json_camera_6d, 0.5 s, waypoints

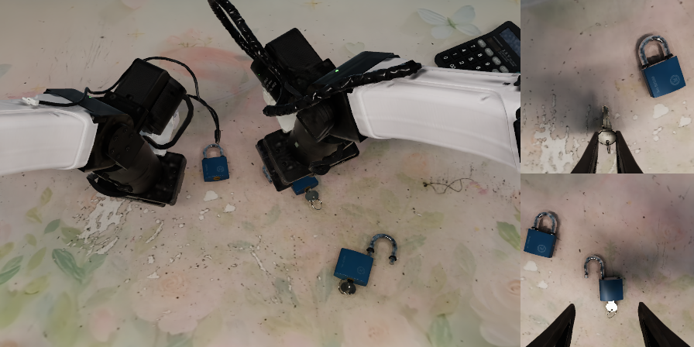R 53 -15 790, -11 24 96, 90 -39 20, 68. L -143 22 810, 9 27 96, 97 19 -14, 19. Camera 716, -1 -56 -83
{"right": {"position": [0.053, -0.015, 0.790], "rotation": [-0.424, -0.889, 0.172, 0.898, -0.390, 0.203], "gripper": 0.068}, "left": {"position": [-0.143, 0.022, 0.810], "rotation": [0.219, -0.944, 0.247, 0.972, 0.188, -0.142], "gripper": 0.019}}

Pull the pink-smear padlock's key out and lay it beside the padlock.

{"right": {"position": [0.061, -0.015, 0.787], "rotation": [-0.497, -0.862, 0.098, 0.844, -0.454, 0.287], "gripper": 0.068}, "left": {"position": [-0.129, 0.021, 0.824], "rotation": [0.217, -0.947, 0.239, 0.972, 0.188, -0.138], "gripper": 0.013}}
